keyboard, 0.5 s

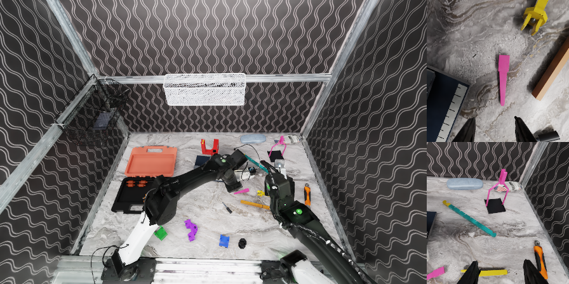R 248 649 374, 31 45 84, 95 -22 -23, 45. L 85 796 416, 31 94 12, 28 3 -96, 42. Camera 870, -2 75 66, 100 3 0

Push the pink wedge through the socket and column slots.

R> a1 L> d4 w1 x1
